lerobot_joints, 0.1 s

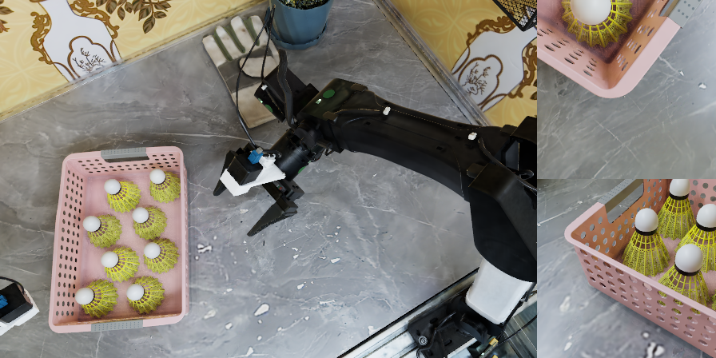R joints 17 112 79 -45 -66 -74, 322 -42 140, -19 89 -42, 98 19 -3, 81. L joints 10 97 88 -84 11 89, 296 323 168, -1 -20 -98, -98 -19 5, 59. Camera 159 -3 745, 28 -16 -95, -49 -87 0
{"right_j1.pos": 17.0, "right_j2.pos": 112.4, "right_j3.pos": 78.9, "right_j4.pos": -44.8, "right_j5.pos": -66.2, "right_j6.pos": -74.2, "right_grip.pos": 88, "left_j1.pos": 10.3, "left_j2.pos": 97.5, "left_j3.pos": 88.4, "left_j4.pos": -83.6, "left_j5.pos": 11.4, "left_j6.pos": 89.1, "left_grip.pos": 64}

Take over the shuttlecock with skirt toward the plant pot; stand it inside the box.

{"right_j1.pos": 17.0, "right_j2.pos": 112.4, "right_j3.pos": 78.9, "right_j4.pos": -44.8, "right_j5.pos": -66.2, "right_j6.pos": -74.2, "right_grip.pos": 89, "left_j1.pos": 11.2, "left_j2.pos": 95.5, "left_j3.pos": 89.9, "left_j4.pos": -85.7, "left_j5.pos": 11.2, "left_j6.pos": 90.4, "left_grip.pos": 65}
